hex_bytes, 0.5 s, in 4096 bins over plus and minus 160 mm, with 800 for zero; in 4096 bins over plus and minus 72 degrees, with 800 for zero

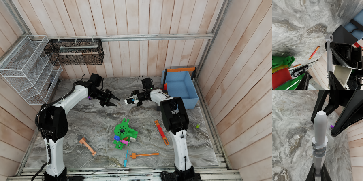R -84 803 565, -88 46 4, -28 -60 75, 12. L -144 762 527, 75 66 0, 49 -56 67, 35. Camera 903, -2 78 63, 100 3 0

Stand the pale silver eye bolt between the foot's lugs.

7C27A88957FC808800FFF800800800800800800A27
